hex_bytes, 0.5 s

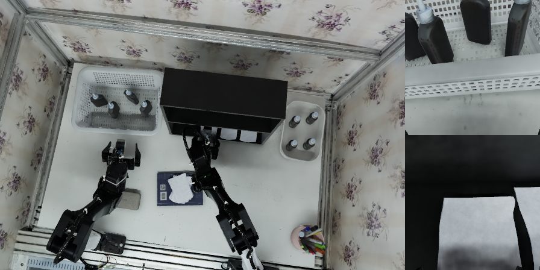R 29 1434 325, 10 53 84, 99 1 -13, 66. L -297 1403 282, 0 41 91, 99 13 -5, 95. Camera 1481, 1 97 23, 100 -1 0

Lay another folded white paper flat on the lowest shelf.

8318088F48027FB7F8532800800800800800800016
